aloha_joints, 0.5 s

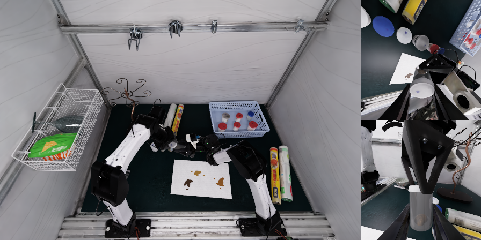R joints 32 131 64 78 -61 6, 343 84 138, -6 99 10, 100 6 6, 36. L joints -21 100 93 -66 24 -49, 338 105 179, 10 -47 -88, 40 -79 47, 43. Camera -83 62 905, 62 0 -78, -1 -100 -1
[-0.370, 1.754, 1.629, -1.146, 0.416, -0.856, 0.46, 0.553, 2.293, 1.122, 1.363, -1.070, 0.102, 0.39]

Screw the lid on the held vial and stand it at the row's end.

[-0.378, 1.763, 1.619, -1.138, 0.412, 0.122, 0.39, 0.554, 2.293, 1.125, 1.367, -1.069, 0.102, 0.25]
